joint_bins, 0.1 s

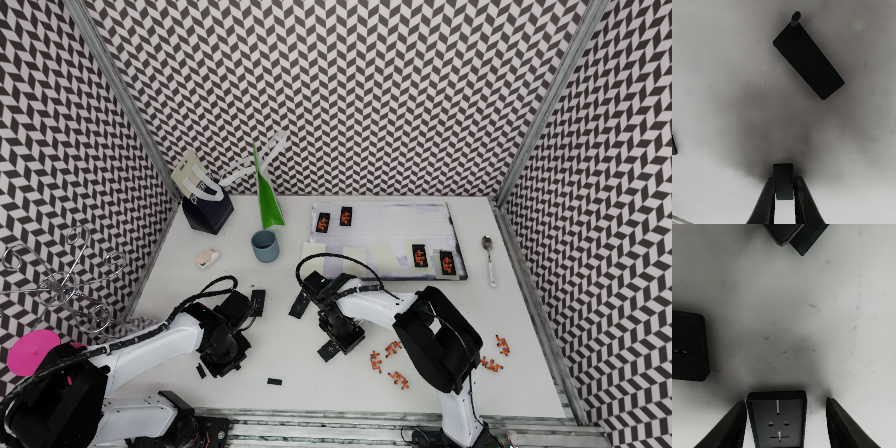R joints 49 113 75 -53 0 95, 227 -41 14, -2 -2 -100, -71 -70 3, 54. L joints -28 74 33 -49 -1 -76, 155 225 13, 0 0 -100, 75 -67 0, 15. Camera -102 -61 881, 64 5 -77, 6 -100 -2

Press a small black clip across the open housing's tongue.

128 128 128 127 128 128 148 128 128 128 128 128 128 5
